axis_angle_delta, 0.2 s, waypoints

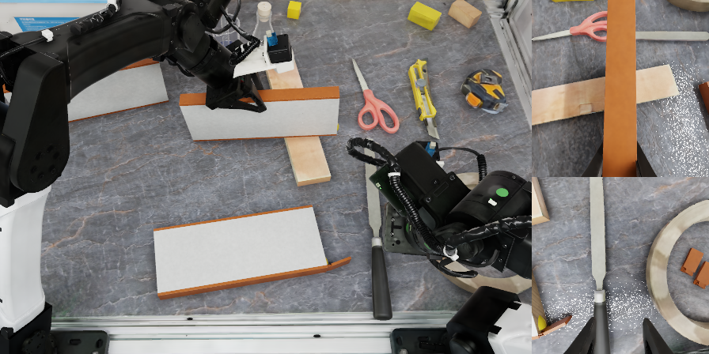R 161 -230 88, 40 -6 -91, -10 -100 2, 40. L 383 -12 109, 0 -63 -78, -100 2 -2, 22. Camera -119 -8 727, 50 -2 -87, -1 -100 2

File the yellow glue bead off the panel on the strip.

right position: -1.4 1.9 -0.4; rotation: -0.08 -1.00 0.02 11.4; gripper: 4.0
left position: -0.9 1.1 -2.6; rotation: 0.70 0.70 0.15 5.8; gripper: 0.0
